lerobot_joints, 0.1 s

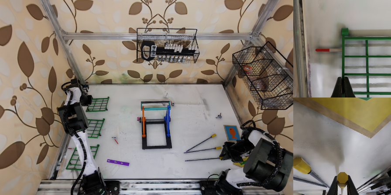R joints -35 82 40 -62 -14 49, 146 -353 35, -5 34 -94, -100 -7 3, 13. L joints 20 142 124 -57 7 17, 515 477 38, 29 -2 -96, 4 -100 3, 4. Camera -130 63 898, 63 0 -77, 0 -100 0
{"right_j1.pos": -34.9, "right_j2.pos": 82.0, "right_j3.pos": 39.9, "right_j4.pos": -61.6, "right_j5.pos": -14.0, "right_j6.pos": 49.1, "right_grip.pos": 14, "left_j1.pos": 19.9, "left_j2.pos": 142.0, "left_j3.pos": 123.6, "left_j4.pos": -57.0, "left_j5.pos": 6.7, "left_j6.pos": 17.1, "left_grip.pos": 4}

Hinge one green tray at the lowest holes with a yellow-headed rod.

{"right_j1.pos": -32.5, "right_j2.pos": 75.0, "right_j3.pos": 45.4, "right_j4.pos": -58.7, "right_j5.pos": -19.5, "right_j6.pos": 55.2, "right_grip.pos": 0, "left_j1.pos": 16.5, "left_j2.pos": 138.5, "left_j3.pos": 130.1, "left_j4.pos": -67.0, "left_j5.pos": 7.1, "left_j6.pos": 6.9, "left_grip.pos": 0}
